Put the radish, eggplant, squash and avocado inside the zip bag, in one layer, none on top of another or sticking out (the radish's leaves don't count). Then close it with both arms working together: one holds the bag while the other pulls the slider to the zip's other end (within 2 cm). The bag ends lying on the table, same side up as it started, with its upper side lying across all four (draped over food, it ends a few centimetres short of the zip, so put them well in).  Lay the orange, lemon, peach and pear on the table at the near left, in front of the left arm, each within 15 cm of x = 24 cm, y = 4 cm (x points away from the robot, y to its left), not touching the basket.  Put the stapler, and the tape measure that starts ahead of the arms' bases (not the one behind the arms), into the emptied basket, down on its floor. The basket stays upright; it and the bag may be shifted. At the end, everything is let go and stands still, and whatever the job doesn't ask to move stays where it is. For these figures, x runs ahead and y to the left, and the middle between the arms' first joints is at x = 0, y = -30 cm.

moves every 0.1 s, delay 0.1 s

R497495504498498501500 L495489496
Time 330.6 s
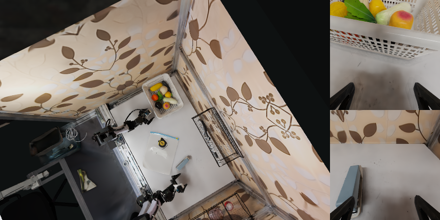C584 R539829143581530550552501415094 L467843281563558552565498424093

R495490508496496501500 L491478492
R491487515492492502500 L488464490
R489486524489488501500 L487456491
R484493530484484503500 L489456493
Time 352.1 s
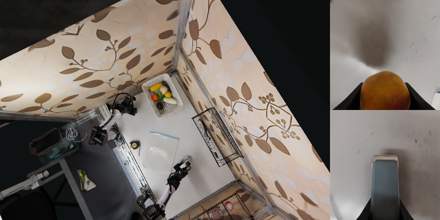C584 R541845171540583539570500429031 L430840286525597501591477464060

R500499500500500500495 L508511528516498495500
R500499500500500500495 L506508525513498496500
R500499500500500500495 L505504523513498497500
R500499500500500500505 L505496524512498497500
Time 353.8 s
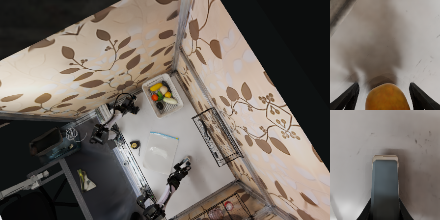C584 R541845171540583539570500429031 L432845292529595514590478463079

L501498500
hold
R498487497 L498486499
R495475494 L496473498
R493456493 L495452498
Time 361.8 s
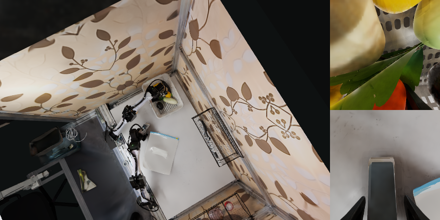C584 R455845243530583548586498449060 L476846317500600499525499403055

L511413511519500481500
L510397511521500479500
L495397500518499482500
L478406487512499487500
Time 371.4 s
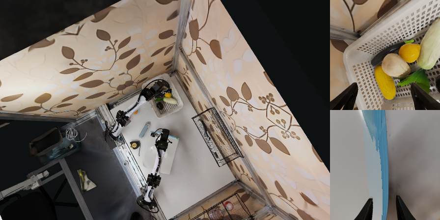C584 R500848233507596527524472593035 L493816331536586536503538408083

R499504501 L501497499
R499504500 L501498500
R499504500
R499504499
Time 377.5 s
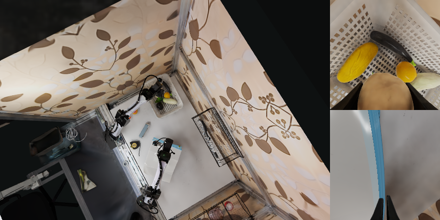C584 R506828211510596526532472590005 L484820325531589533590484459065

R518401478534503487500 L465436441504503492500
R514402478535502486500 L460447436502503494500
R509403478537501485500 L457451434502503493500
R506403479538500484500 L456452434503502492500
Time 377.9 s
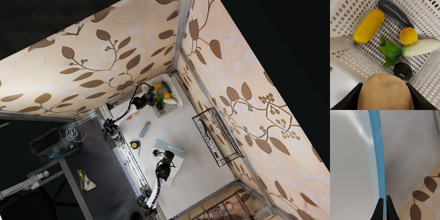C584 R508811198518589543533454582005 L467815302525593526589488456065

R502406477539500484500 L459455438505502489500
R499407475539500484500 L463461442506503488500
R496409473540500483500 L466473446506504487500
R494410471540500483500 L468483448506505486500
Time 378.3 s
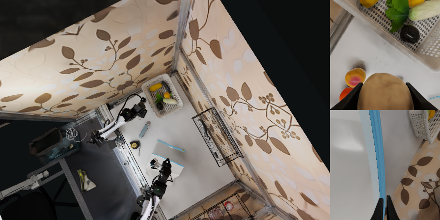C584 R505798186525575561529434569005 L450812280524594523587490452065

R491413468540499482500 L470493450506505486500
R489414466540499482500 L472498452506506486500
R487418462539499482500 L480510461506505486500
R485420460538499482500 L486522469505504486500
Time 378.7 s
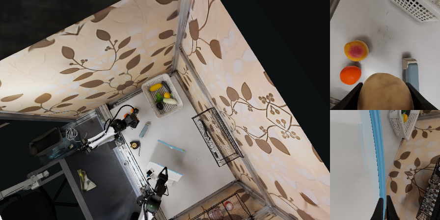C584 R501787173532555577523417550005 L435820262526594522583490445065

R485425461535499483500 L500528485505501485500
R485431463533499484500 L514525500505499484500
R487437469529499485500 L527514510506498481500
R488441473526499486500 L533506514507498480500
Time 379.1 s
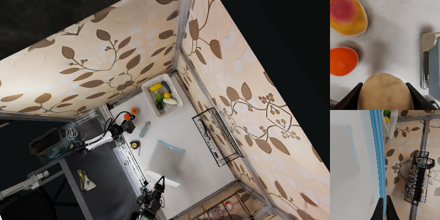C584 R496779161536537586517407533005 L426839254522596519582492443065

R490443480523499487500 L534501514508499479500
R491447483522499487500 L534499514507499480500
R491447485521499487500 L533493514507499480500
R491447485520500487500 L533489514507499481500
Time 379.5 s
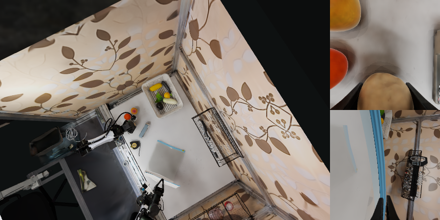C584 R496779159535533588516406529005 L427846254524595520582491443065

R490446484519500488500 L533489513507499481500
R491446484519500488500 L531488511505499482500
R491446484519500488500 L529486509504499483500
R491446484519501488500 L528485507503499484500
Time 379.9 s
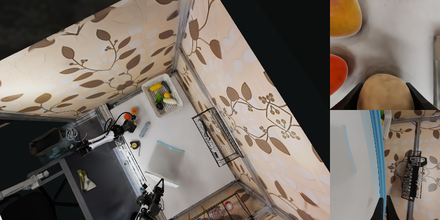C584 R496779159535532588516406529005 L428847256526594524582492443066

R500500500500500500500 L500500500500500500500
R500500500500500500500 L500500500
hold
R499492499503500498500
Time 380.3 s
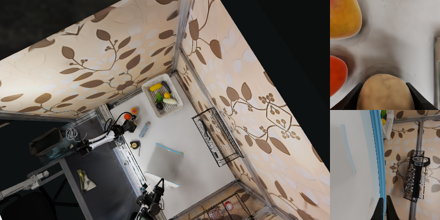C584 R496783159534538586519408533005 L428847256525594524582492443065

R499483498506500496500
R499478498507500495500
R499477499507500495500
R499477499508500495500
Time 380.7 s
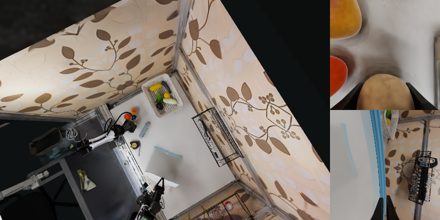C584 R496785159533540585520408535005 L428847256525594524582492443065

R499478499507500495500
R500480500507500495500
R501483501506500496500
R501484501505500497500
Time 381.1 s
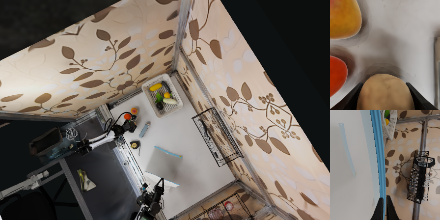C584 R496783159534537586518407533005 L428847256525594524582492443065

R501488500504500498500
R500490500503500498500
R499494500
R499497499
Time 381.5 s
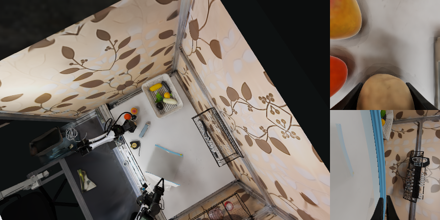C584 R496780160534534588517406530005 L428847256525594524582492443065

R500498498
R500499498
hold
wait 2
R503501507498500500500 L501499500500500498516
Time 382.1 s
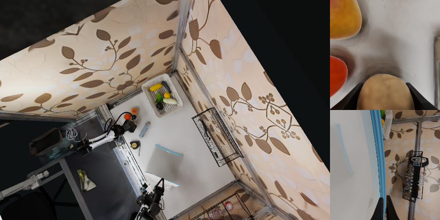C584 R496780160534534588516406530005 L428847256525594524582492443065

R506502516497500501500 L501498500500500498516
R513504529494501501500 L502495500500500498511
R518509541492501502500 L512485504502500493500
R523516547489502503500 L510475502502500493500
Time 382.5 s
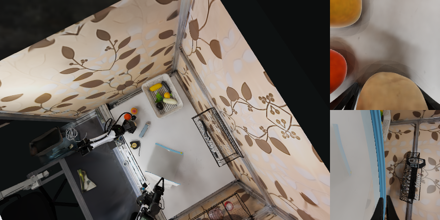C584 R497778165533535588515406531005 L425850255520596521582496443080

R524517548489503502500 L508464501502500493500
R523513546490503501500 L508443501502499492500
R522509546491503501500 L510426502503499491500
R523509546491503501500 L518417509503498491500
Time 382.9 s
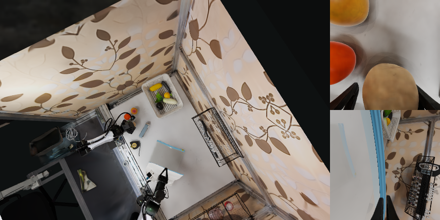C584 R504781180532545583519411542004 L424839255520596522582496443080

R522514546490502501500 L523417514501497492500
R518513539491502501500 L537432528501495492500
R514511532492501501500 L549448539500494491500
R503503506496501499500 L560460548500494489496
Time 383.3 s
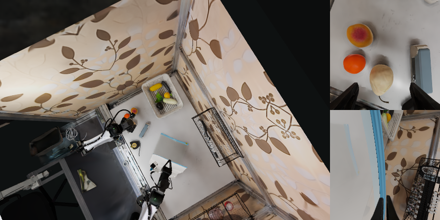C584 R510780193533549581519413545004 L432820262520595523584496446080

R493498484499501499500 L569461552502495485500
R486497468501501498500 L578458557505496481500
R482496461502501498500 L583458560506496478500
R483501461501500499500 L584463563506496478500
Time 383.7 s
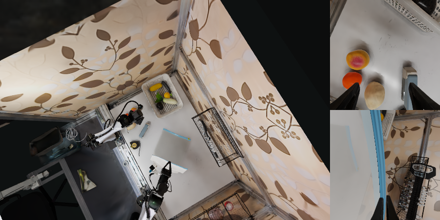C584 R506770186536539585515408537004 L450816277518596522587495451077

R485506464500500500500 L585467564506495478500
R487513466498500500500 L584468565507496478500
R488515468498500501500 L584468564507496477500
R489517469498500501500 L580467562507496477500
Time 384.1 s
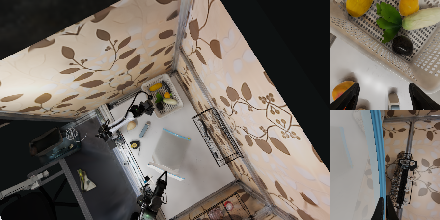C584 R500763173538529588510404527004 L471817295524594524588490454077

R489518471498500501500 L577467560507496478500
R490520475497500501500 L568467553506496480500
R491521479496499502500 L560468546505497481500
R495523485495499502500 L545473535503497484500
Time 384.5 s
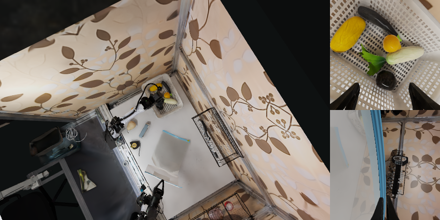C584 R495759161539519590507402518004 L491817311531590529589483457077

R497524489494499503500 L535477527502498487500
R499527496492499503500 L523481517500498490500
R500527500492499504500 L517482511500499492500
R501526501492499503500 L512479507500499491500
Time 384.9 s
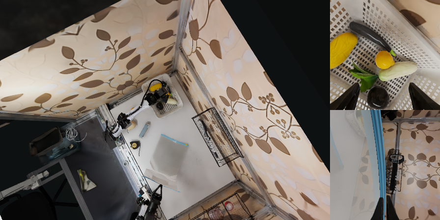C584 R494758157539518591506402517004 L497820317531591528589482459077

R503524503492500503500 L511475506501500490500
R503523503493500503500 L512472507502500489500
R503522503493500502500 L513471508503500489500
R503521503493500502500 L513470509504499488500
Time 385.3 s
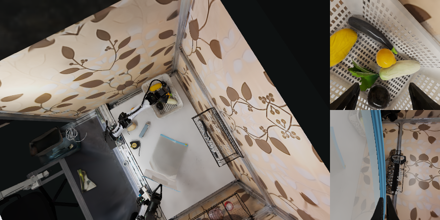C584 R494759157538519590507402518004 L497820316530592526590483459077

R503521503493500502500 L514471509504499488500
R503519503494500502500 L512474508503500489500
R502513502496500501500 L510476507504500491500
R502507501 L508482505503500493500
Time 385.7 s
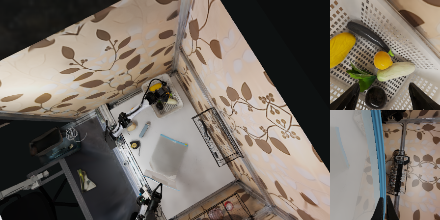C584 R494764157538524590508403522004 L499816318536589528589477460077

R501502501 L504489501502500496500
L502491499
L500492499
L499493499
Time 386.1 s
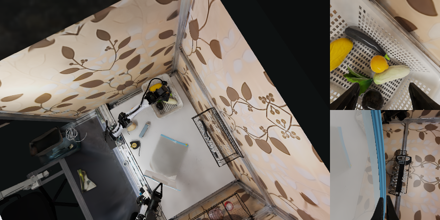C584 R494764157538524589508403523004 L500815319538588528588475460077

L498494499
L499495499
L499497499
hold
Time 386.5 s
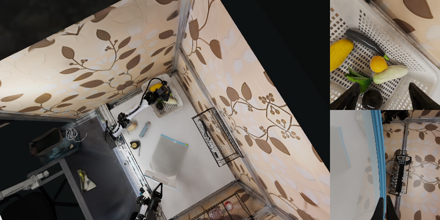C584 R494764157538524589508403523004 L500813319540587529587474459077

L499503499
L499503499
L499504499
L499504499
L499503499
L499503499
L499503499
L499503499
L499503500
hold
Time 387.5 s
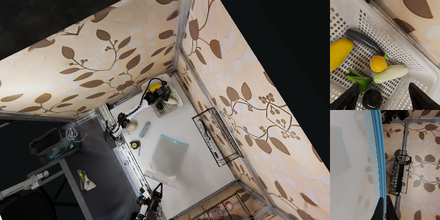C584 R494764157538524589508403523004 L500814318539587529588474459077

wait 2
L501512500499500502500
L501523500498500504500
L502542500496500507500
L503558501495500509500
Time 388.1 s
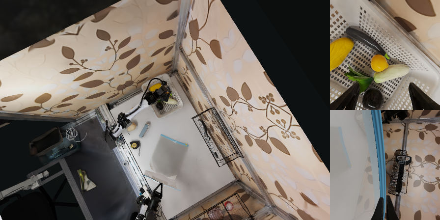C584 R494764157538524589508403523004 L499815318538588528588475460077

L506568504495500510500
L506575506494500510500
L508569507496500508500
L511559509498500505500
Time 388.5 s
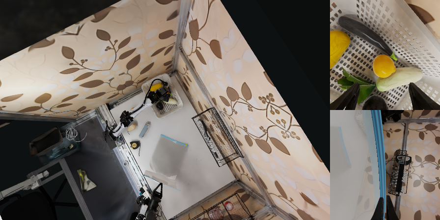C584 R494764157538524589508403523004 L500832319531592524590480461077

L511547509
L511541509
L510533507
L509527506
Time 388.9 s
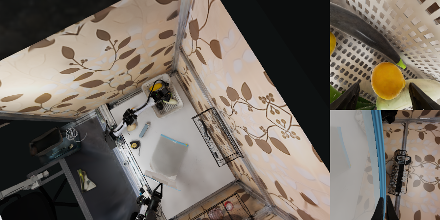C584 R494764157538524589508403522004 L502842321529593523590481462077

L507520505
L506515504
L505514503500500501495
L504515503500501501495
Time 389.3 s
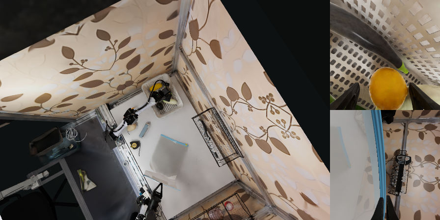C584 R494764157538524589508403522004 L503843322530593523590481461075

L504515502500500501490
L502516501499500502490
L501511500499500502490
L501504500500500501490
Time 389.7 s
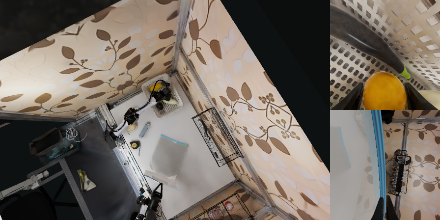C584 R494764157538524589508403522004 L504847323529593524590481461062

L499501498500501501490
L498500498500501501490
L498500498499500501490
L498500498499500501490
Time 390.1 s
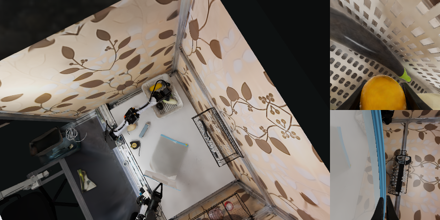C584 R494764157538524589508403522004 L505847323529593524590481461055

L498500498499500501490
L498500498499500501495
L498500498500500501495
L498500498500500501495
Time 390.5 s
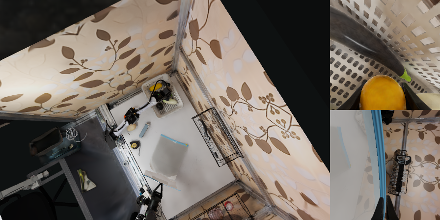C584 R494764157538524589508403522004 L504847323529593524590482461054

L498500499500500500505
L498500499
L498500499
L498500499
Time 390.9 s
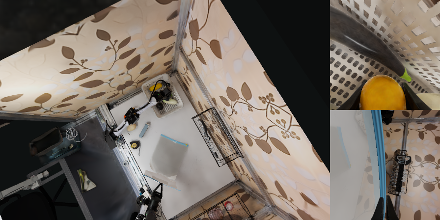C584 R494764157538524589508403522004 L504847323529593524590482461054

L498499499
L498499499
L498499499
L498499499
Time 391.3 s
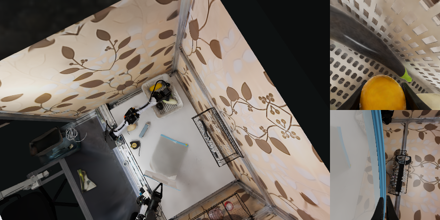C584 R494764157538524589508403522004 L504847323529592524590481461054

L497485497
L495472495500501499500
L494451495502501497500
L496432496505501493500
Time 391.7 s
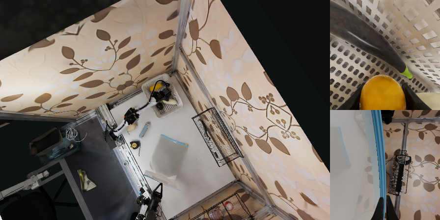C584 R494764157538524589508403522004 L502845321527594522591483462054

L501408499511500486500
L503393500514500481500
L487402487511498485500
L472418476507497490500
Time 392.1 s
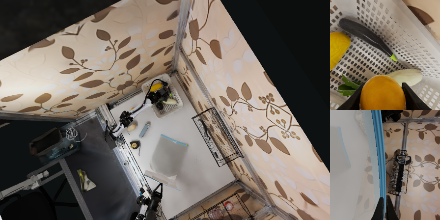C584 R494764157538524589508403522004 L499819318536588530589477460054

L452450459500494499500
L441472450495493505500
L435487446494491507500
L434491447494491507500
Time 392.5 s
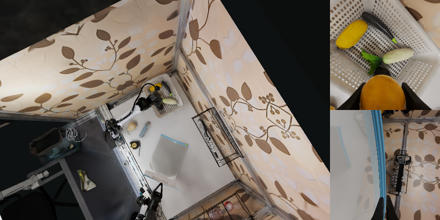C584 R494764157538524589508403522004 L480808302531591527591480464054

L438493452497491503500
L443493456500491500500
L449508461502492498500
L455520466503492497500
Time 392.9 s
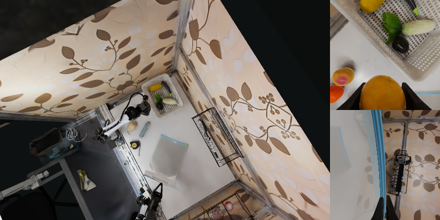C584 R494764157538524589508403522004 L457808283523594524594484471054

L470540478504493496500
L485550490505494495500
L502550503506495494500
L514545512506496492500
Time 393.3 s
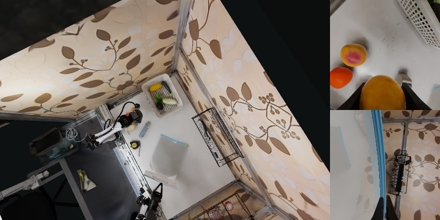C584 R494764157538524589508403522004 L442827271517596522596489475054

L521533517508497490500
L523528518507498490500
L521524517507498492500
L520521516506498493500
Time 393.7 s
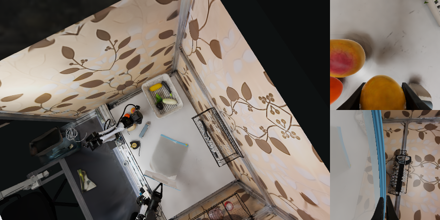C584 R494764157538524589508403522004 L443840272519595524596487476054

L518515515506498493500
L517511514505498494500
L516504513505498494500
L514499513504498495500
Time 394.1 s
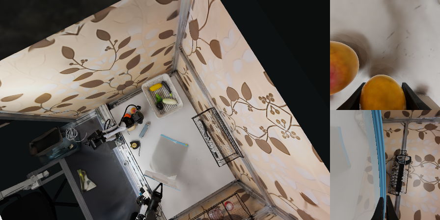C584 R494764157538524589508403522004 L444845272521595525596485476054

L512497511504498496500
L511497510503498496500
L510497509503498497520
L510497509503498497520
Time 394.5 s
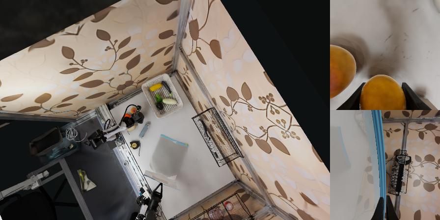C584 R494764157538524589508403522004 L445845273523594526596484476060

L509498508502499497513
L507497507502499498500
L506496505
L505496503
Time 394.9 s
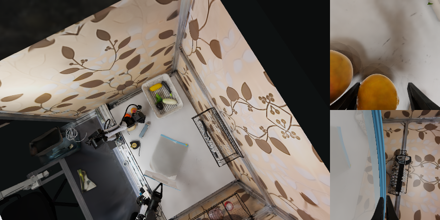C584 R494764157538524589508403522004 L446846275523593528596483477073

L504496503
L502497502
hold
hold
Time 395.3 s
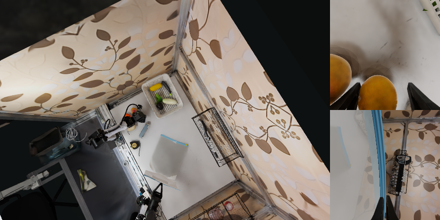C584 R494764157538524589508403522004 L448845276524593529596482477073

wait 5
L499501499
hold
hold
L497489497
L496477495
L495457494
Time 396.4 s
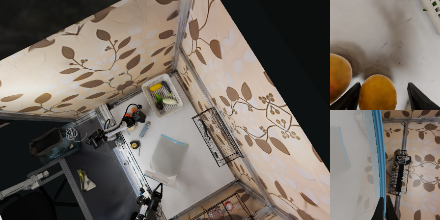C584 R494764157538524589508403522004 L447844275523593528596483477073

L495443493
L498434497500498499500
L498434500499496501500
L512445516500489500495
